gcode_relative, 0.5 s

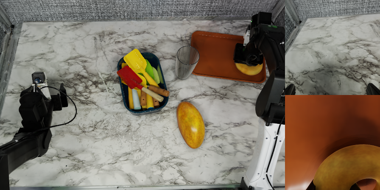R 519 -404 37, 21 -5 -98, -24 -97 0, 34. L 390 328 105, 90 15 -42, 10 -99 -12, 91. Camera 8 7 881, 41 -1 -91, -3 -100 0

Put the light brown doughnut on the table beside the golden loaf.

T1 G91 G1 X-115.8 Y57.0 Z-2.4 A0.0 B0.0 C5.9 S12.1
